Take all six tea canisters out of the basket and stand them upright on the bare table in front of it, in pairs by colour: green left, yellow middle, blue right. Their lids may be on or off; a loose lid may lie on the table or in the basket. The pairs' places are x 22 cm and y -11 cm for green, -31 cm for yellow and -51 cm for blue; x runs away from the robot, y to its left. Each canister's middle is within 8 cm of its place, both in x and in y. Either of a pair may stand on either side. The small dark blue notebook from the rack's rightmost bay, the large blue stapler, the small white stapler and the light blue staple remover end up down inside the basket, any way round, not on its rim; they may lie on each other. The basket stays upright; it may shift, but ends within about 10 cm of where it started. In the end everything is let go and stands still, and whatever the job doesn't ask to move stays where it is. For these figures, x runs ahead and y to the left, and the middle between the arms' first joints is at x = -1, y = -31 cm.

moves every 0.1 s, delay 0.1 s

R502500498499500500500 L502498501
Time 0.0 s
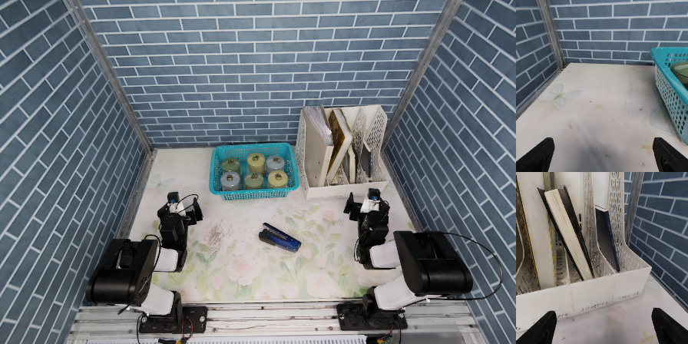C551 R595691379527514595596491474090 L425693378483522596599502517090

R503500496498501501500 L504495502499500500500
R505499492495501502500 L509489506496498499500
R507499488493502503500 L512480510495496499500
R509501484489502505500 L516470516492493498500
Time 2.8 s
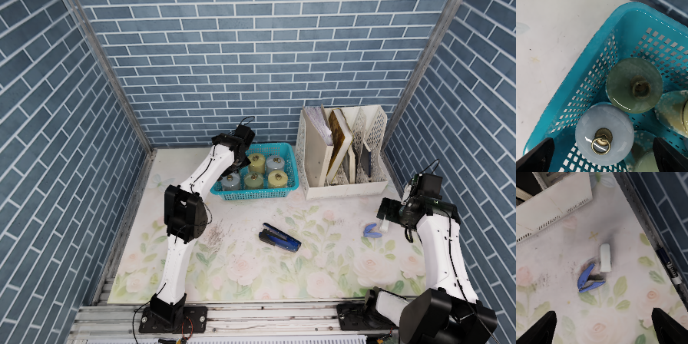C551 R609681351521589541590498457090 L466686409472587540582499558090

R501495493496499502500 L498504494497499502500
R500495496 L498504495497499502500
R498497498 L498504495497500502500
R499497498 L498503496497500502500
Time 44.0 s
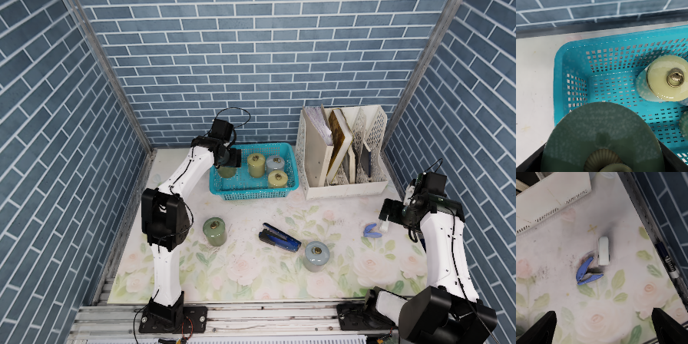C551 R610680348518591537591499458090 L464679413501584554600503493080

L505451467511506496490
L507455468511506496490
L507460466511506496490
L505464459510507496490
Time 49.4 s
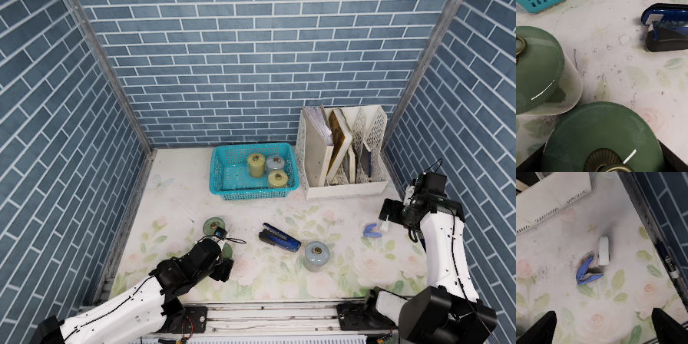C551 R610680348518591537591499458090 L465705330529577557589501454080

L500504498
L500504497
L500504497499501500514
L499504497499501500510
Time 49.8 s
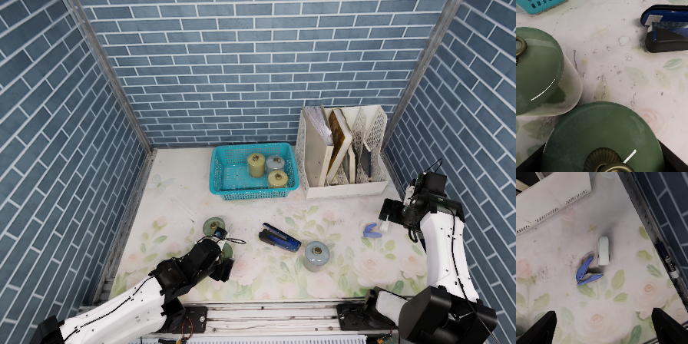C551 R610680348518591537591499458090 L465706330529577557589501454081

L499503497498501500508
L501497500
L501495501
L501494502
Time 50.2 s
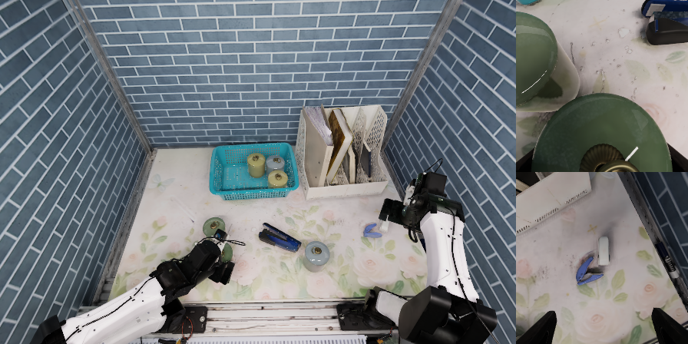C551 R610680348518591537591499458090 L465708329529578555588500453089

L501495502
L501495502
L501490500
L501486498
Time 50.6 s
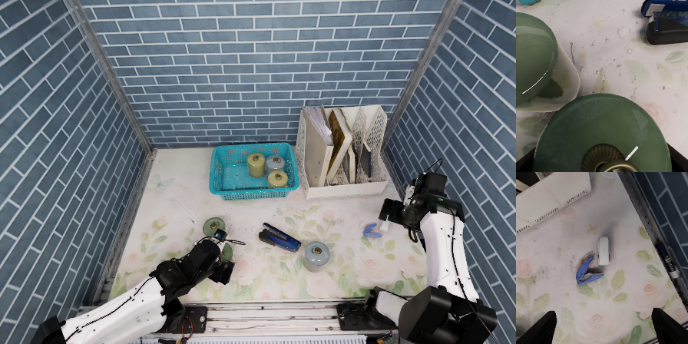C551 R610680348518591537591499458090 L465708329529579555588500453089

L498476493
L494469489
L490455484
L485449480499498502500
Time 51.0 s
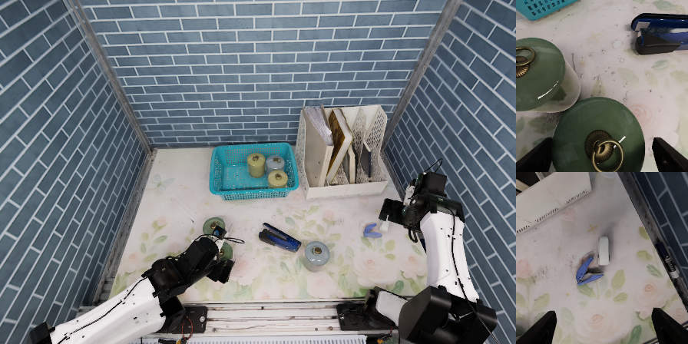C551 R610680348518591537591499458090 L465698327532577555587499451089

L493461487498505504500
L500480495496510506500
L511503504494517509500
L524511507494524508500
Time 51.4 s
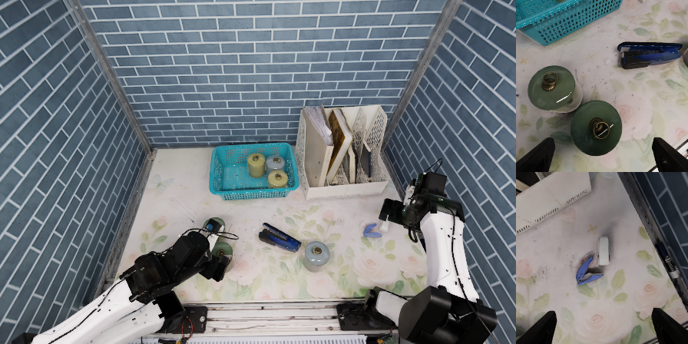C551 R610680348518591537591499458090 L465683325536576555585499447089

L533510510496529505500
L538504512499532501500
L540499514501533498500
L541497515502533497500
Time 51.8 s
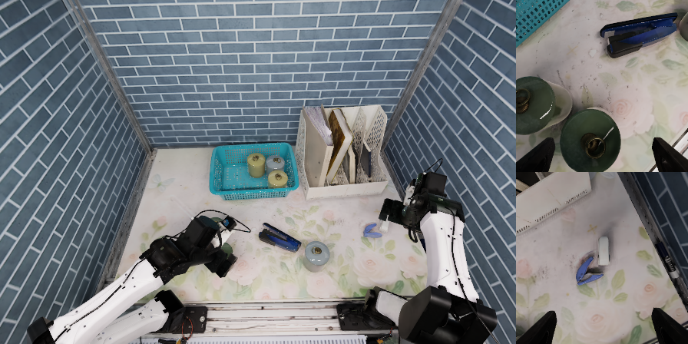C551 R610680348518591537591499458090 L470688328537584541573501432089

L540498514502533497500
L539498514502533497500
L537499513502532497500
L535501513502532498500
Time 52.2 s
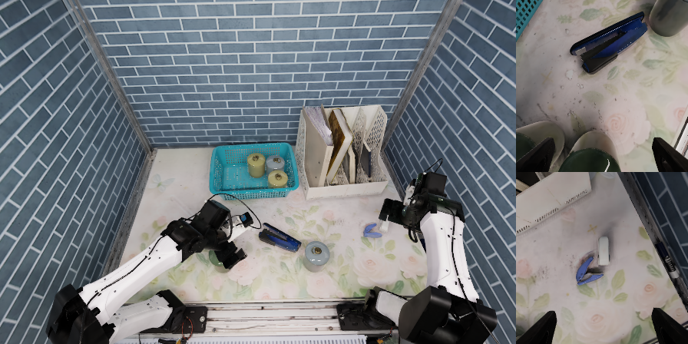C551 R610680348518591537591499458090 L481690334546585524547499412089

L534502511502532498500
L534503511501532499500
L533504509500532499500
L532506506499532500500
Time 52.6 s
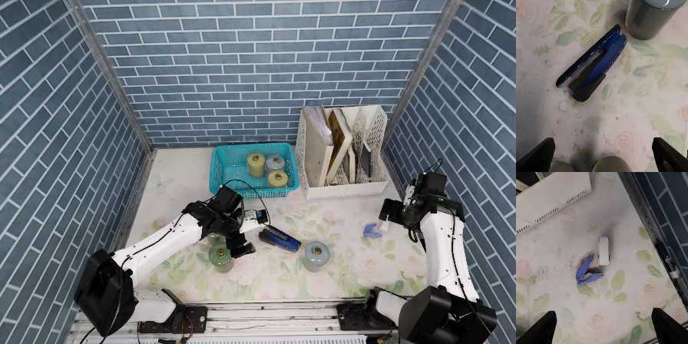C551 R610680348518591537591499458090 L491691340551586510519500402089

L531508504499531501500
L530510502498531502500
L529510502498530502500
L527510499497527502500
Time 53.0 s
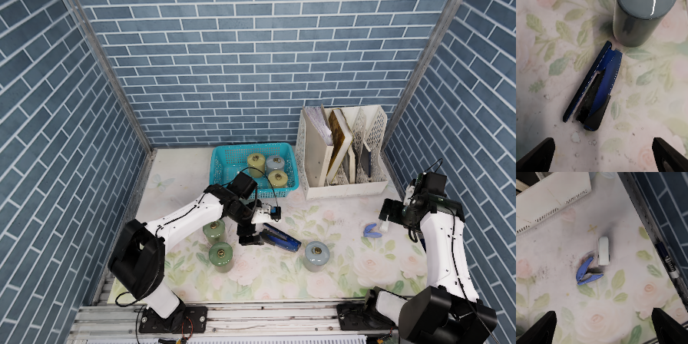C551 R610680348518591537591499458090 L501692346550586498492502400089

L521510495496523502500
L516509492495519502500
L512509491495515502500
L510509491494512502500
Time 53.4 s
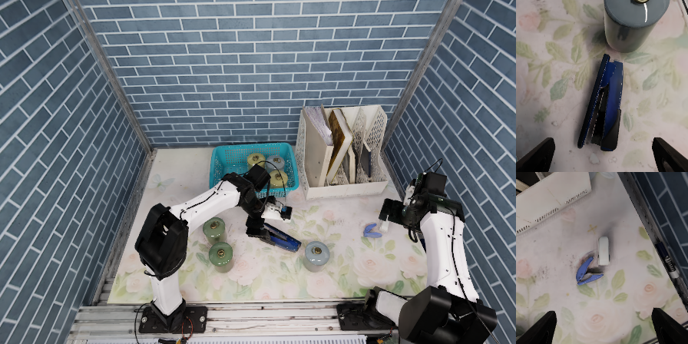C551 R610680348518591537591499458090 L508693350547587489471504404089

L509509490494510502500
L509508490494509501500
L506508489494506501500
L506507489494506501500
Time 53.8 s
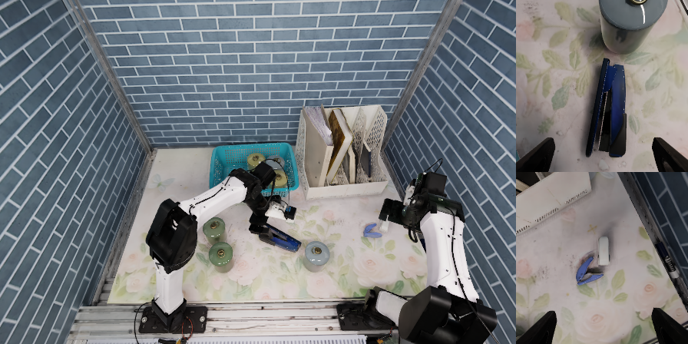C551 R610680348518591537591499458090 L511694351545588486463504407089

L507508490494506501500
L508508491494506501500
L506508490494504501500
L503508488493503501500
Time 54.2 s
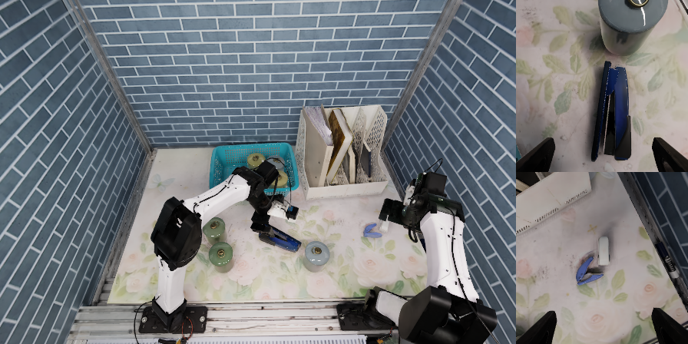C551 R610680348518591537591499458090 L513694352545588484460504409089

L502507488493502501500
L502507488494502501500
L502507489494502501500
L502507489494502501500
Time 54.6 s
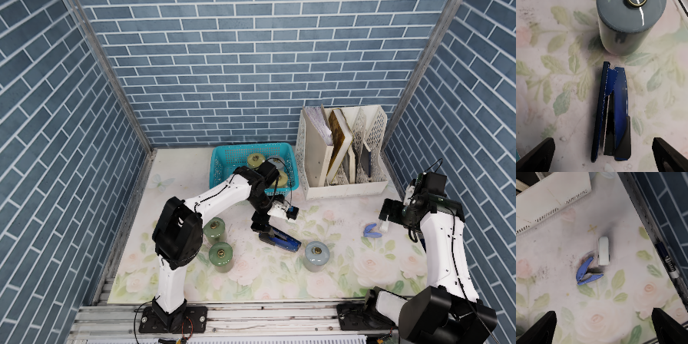C551 R610680348518591537591499458090 L513694352544588483459503409089

L502506490494501501500
L501504493496501500500
L500500496
hold
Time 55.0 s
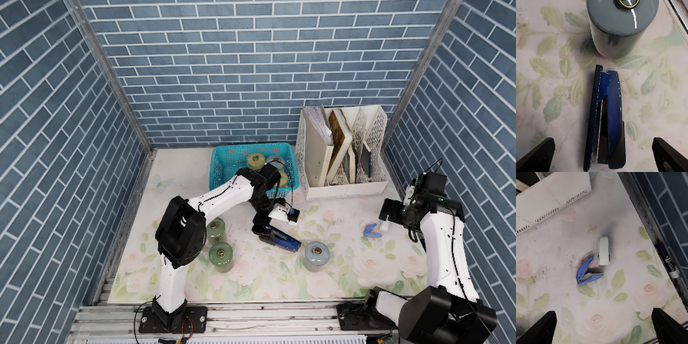C551 R610680348518591537591499458090 L513696350543587479457499410089

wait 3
L501502499
L503504498
L508511495
L511519493500501501500
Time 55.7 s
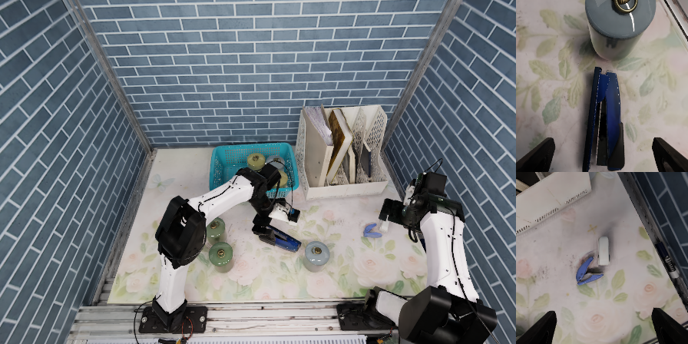C551 R610680348518591537591499458090 L514696349544587478457499410089

L511530493
L509537497500501501500
L505533500
L504530503
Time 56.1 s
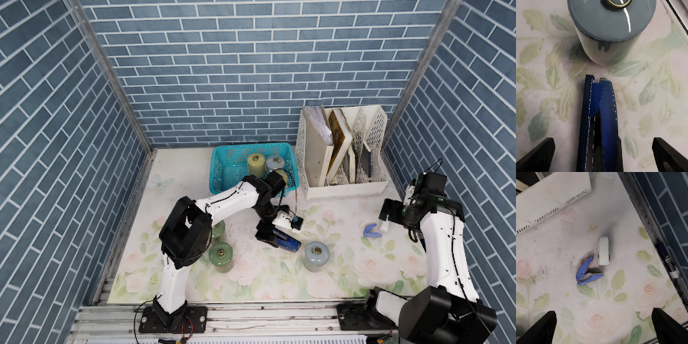C551 R610680348518591537591499458090 L516703346542587476454497411089

L503525504
L503522504
L502522503
L502520503
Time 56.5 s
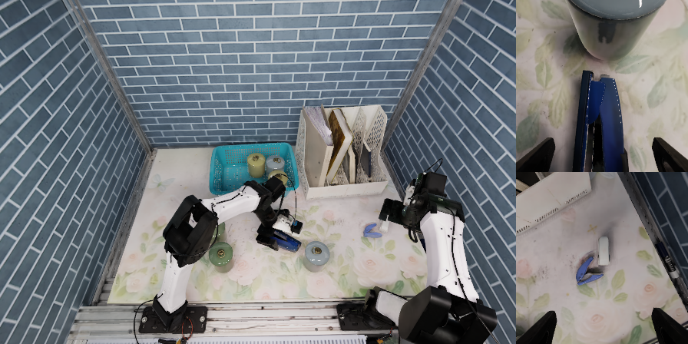C551 R610680348518591537591499458090 L517709346543587476454498411089

L501518502
L500517501
L500515501
L500515501
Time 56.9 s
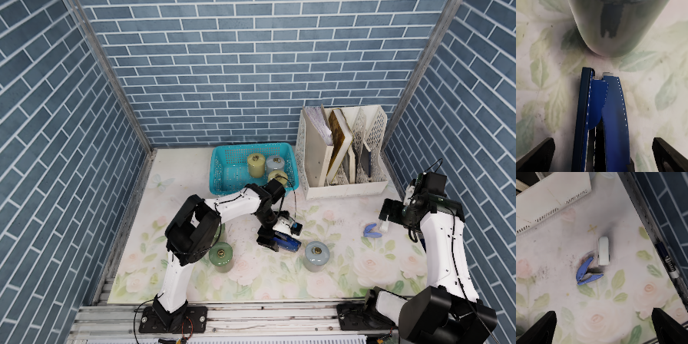C551 R610680348518591537591499458090 L517713346543587476454499411089

L500516501
L499514500
L499512500
L499509500
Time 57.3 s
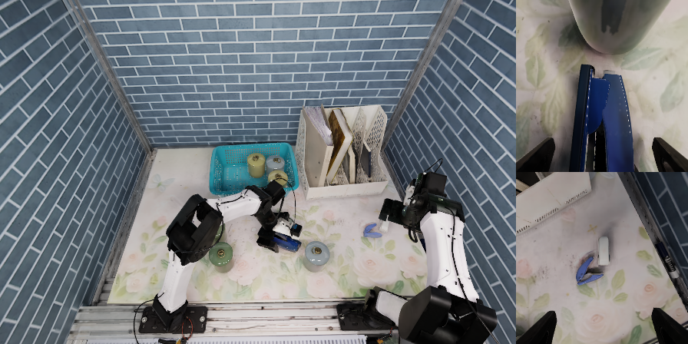C551 R610680348518591537591499458090 L517715346543587476454499411089

L499508500
L499508500
L499508499
L498507499
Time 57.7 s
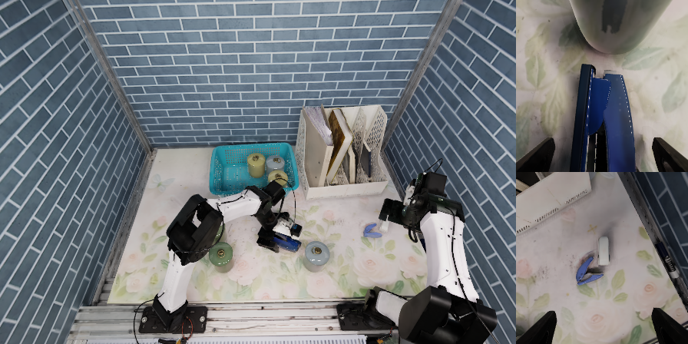C551 R610680348518591537591499458090 L518716347544587477454499411089

L499505500500499501460
L499502501500499501460
L500501502501500501460
L499501501500500501476
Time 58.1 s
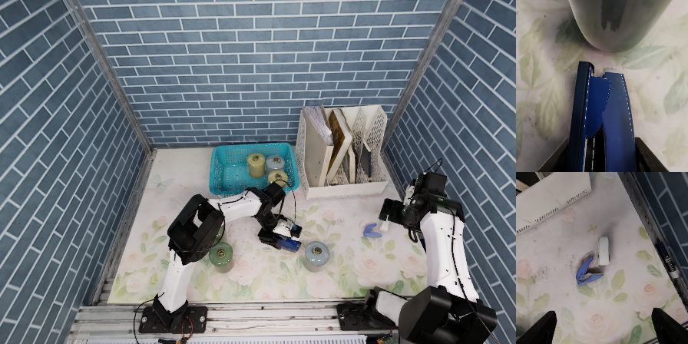C551 R610680348518591537591499458090 L518717346544587477455499411049

L499501500500500501483
L498501500500500501484
L499501500500500501484
L499501500500500501484
L499495500
L499491500
L499479500
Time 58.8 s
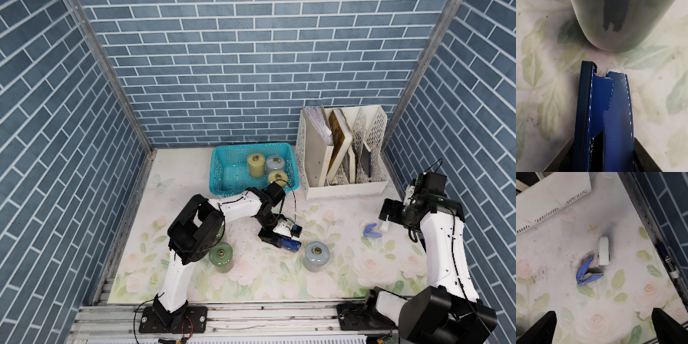C551 R610680348518591537591499458090 L518717347543587477455499411045

L499468500
L501450501
L504433502502500497490
L500422512503493495490
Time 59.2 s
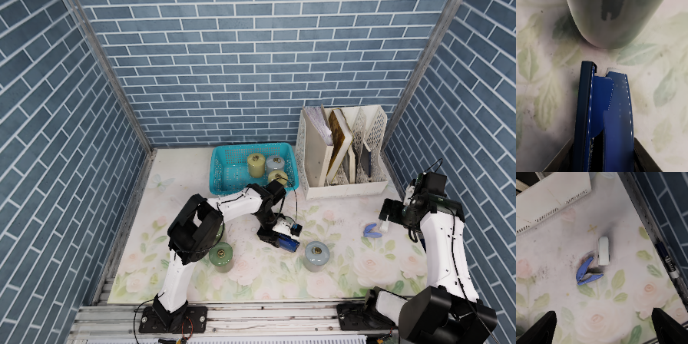C551 R610680348518591537591499458090 L516713346538589475455494411045

L493417519503487494490
L486425523503480494490
L482435528503475495490
L482446528503473495490
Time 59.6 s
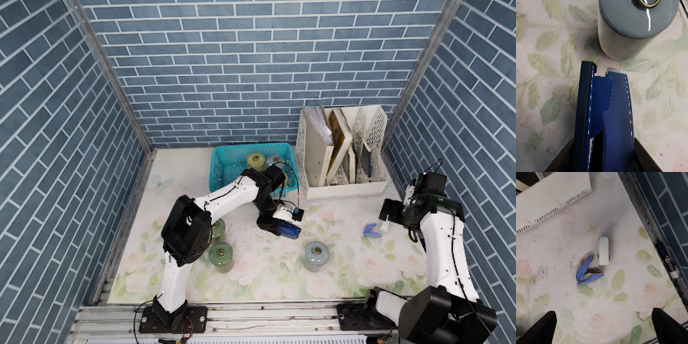C551 R610680348518591537591499458090 L516699350541589479463495407045

L486450527503473495490
L489451527505473494490
L491449529506472493490
L491448530508472493490
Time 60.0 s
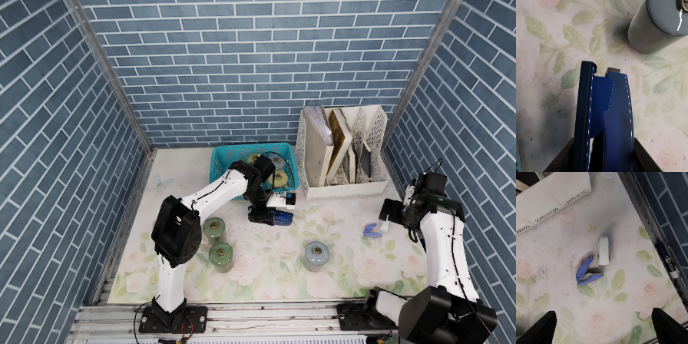C551 R610680348518591537591499458090 L509692357541590488489492401045

L491447532509471492490
L491448533510471492490
L491448534510471492490
L492449535511471492490
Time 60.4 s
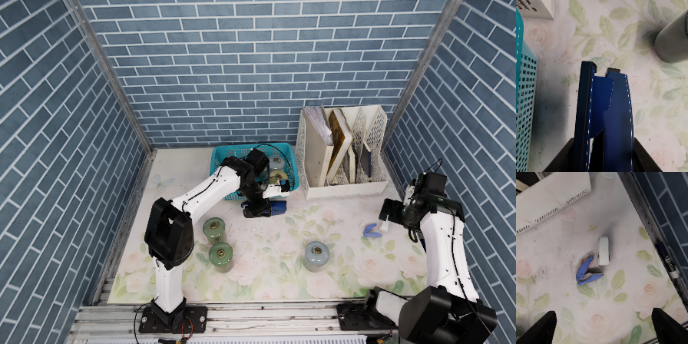C551 R610680348518591537591499458090 L504687364540592500520492402045

L492449535512471492490
L491449535512471493490
L490448535512470493490
L489448536513470493490
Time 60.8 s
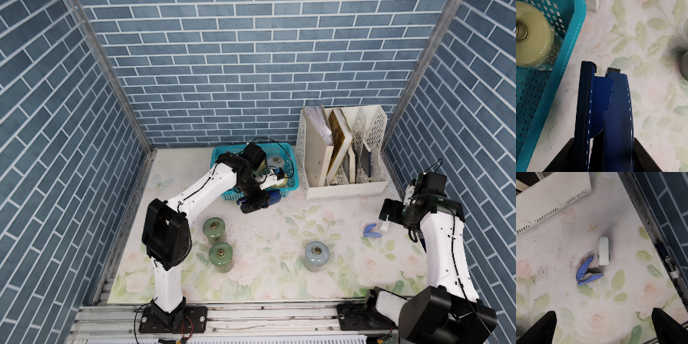C551 R610680348518591537591499458090 L500683371536593512545494411045

L486452535512470493490
L485455534511470494490
L484456535511470494490
L484458536511470495490
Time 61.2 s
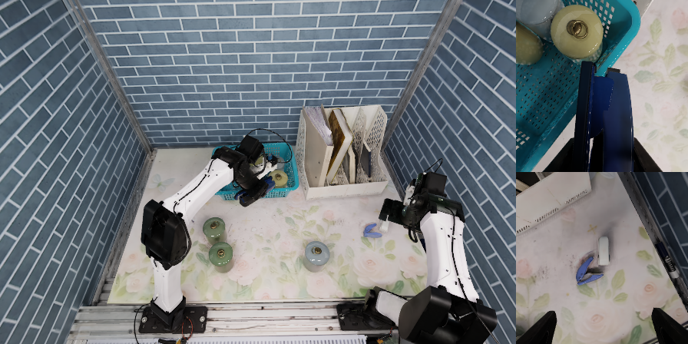C551 R610680348518591537591499458090 L497679377530593523566497425045

L484465536510470496490
L483472536508469496490
L481476536507469497490
L479476536508469497490
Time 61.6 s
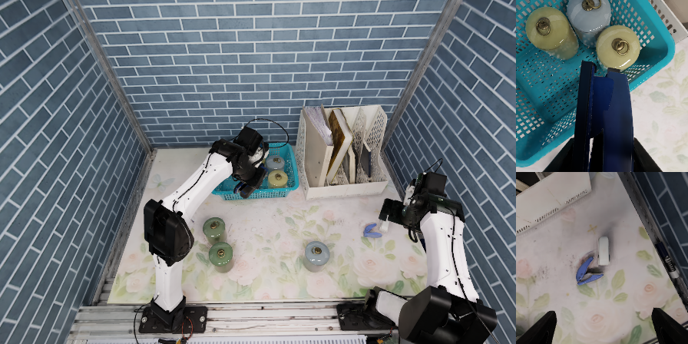C551 R610680348518591537591499458090 L493673386521591534585499448045

L478474537509469497490
L477475537510469497490
L476477538511469497490
L474481539512469498490
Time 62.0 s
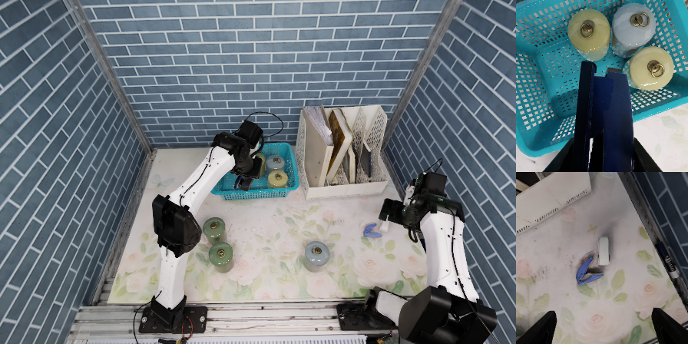C551 R610680348518591537591499458090 L489672393512591539595501470045

L473484540513470499490
L472490542513474499490
L471495543512479499490
L473495540512484499490
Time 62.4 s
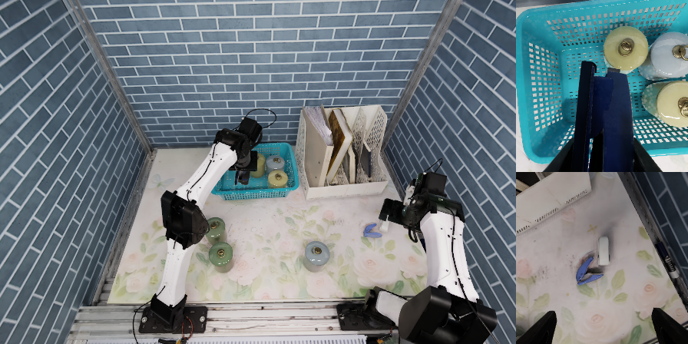C551 R610680348518591537591499458090 L482676403498590543600503498045

L477500539511489498490
L482503537511494498490
L485509537509496498490
L490505530508498498490
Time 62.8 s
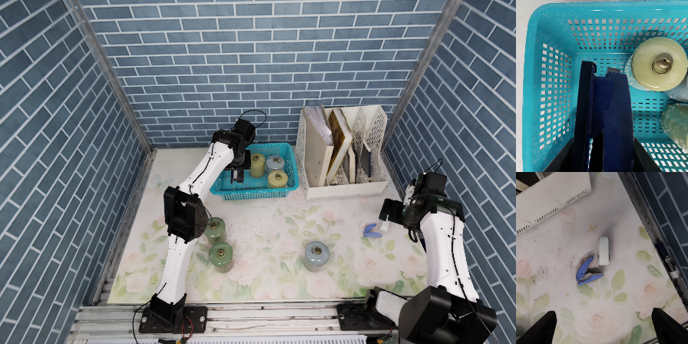C551 R610680348518591537591499458090 L475683410493590542600504509045

L493512526508499498490
L496514522508501497490
L498518522509501497490
L499503523511501496490
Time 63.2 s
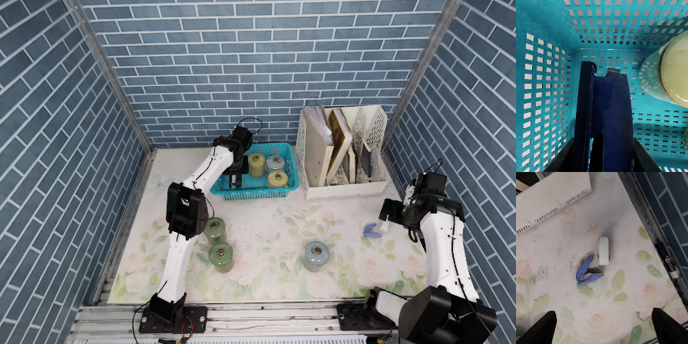C551 R610680348518591537591499458090 L472696413491592537599506511045

L500502524513501496490
L501506523513501497490
L501511520512501497490
L501498521512500497490
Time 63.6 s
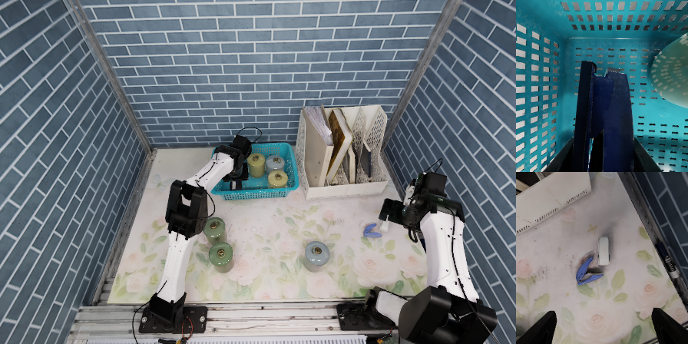C551 R610680348518591537591499458090 L472706413491592537599505510045

L501494520512500497490
L501494519511500497490
L500498517510500498490
L500493517510500498490
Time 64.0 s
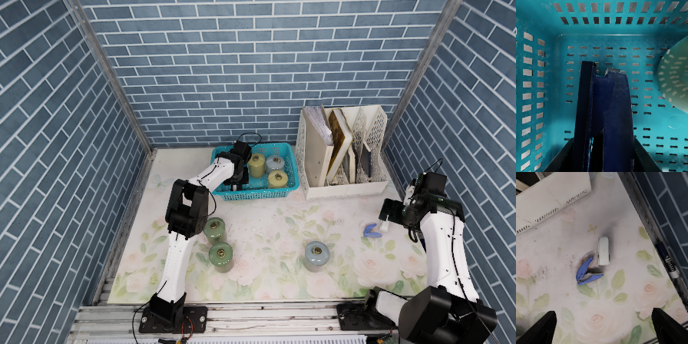C551 R610680348518591537591499458090 L472713414492592540599504510045

L500493516509500498490
L500494515508500498490
L499495515508500499490
L499496514507500499490
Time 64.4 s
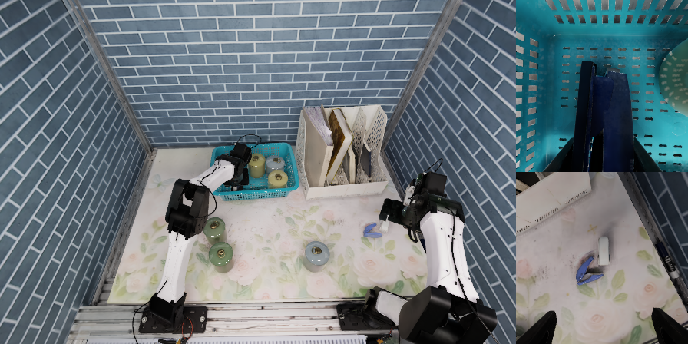C551 R610680348518591537591499458090 L472715415493591541599503510045

L499498513507500499490
L498501511506500499490
L498502510505500499490
L497501508504500500490
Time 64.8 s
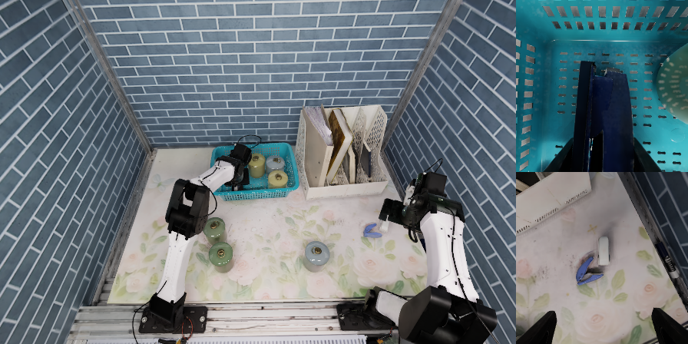C551 R610680348518591537591499458090 L473715417494590544599502510045

L497500507503500500490
L497500506
L497500506
L497500506
L497500506
